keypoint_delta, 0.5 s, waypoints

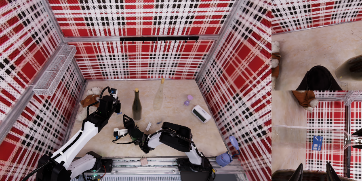R -83 773 389, -49 7 87, -4 -100 5, 42. L -134 661 457, 18 50 85, 98 1 -22, 28. Camera 898, -1 77 64, 100 1 0

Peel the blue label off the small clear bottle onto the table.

R461506506524496514524487510 L499502519443476525497478506
